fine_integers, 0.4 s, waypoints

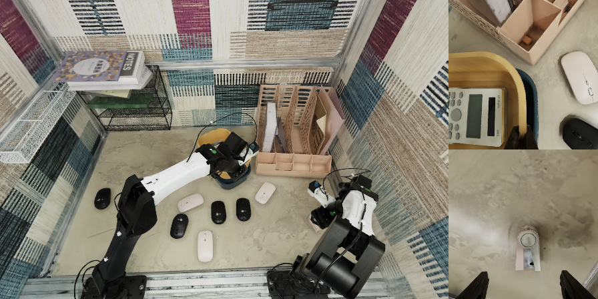R 199 -420 86, 23 12 -97, 44 -90 -1, 67. L 382 -132 149, 41 -39 -82, -83 -53 -17, 5. Camera -115 -65 875, 63 -1 -78, -3 -100 -1
19905,-42044,8629,-29690,-6928,-3914,6671,38212,-13248,14909,24816,-14485,8772,547

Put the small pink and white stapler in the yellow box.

20347,-42613,3436,-29491,-7529,-3741,6598,37714,-13818,13379,24826,-14733,8867,0
